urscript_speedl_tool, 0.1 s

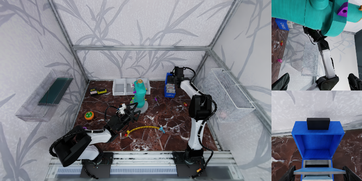R 346 723 721, 8 67 74, 99 0 -11, 71. L 20 657 383, 73 -10 68, -22 -97 9, 88. Camera 887, 1 77 63, 100 -1 0

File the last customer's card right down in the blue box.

speedl(in_tool([-0.069, 0.002, 0.066, 0.00, 0.00, 0.00]), a=5) # right
rq_move(66) # right
speedl(in_tool([0.000, 0.000, 0.000, 0.00, 0.00, 0.00]), a=5) # left
rq_move(5) # left
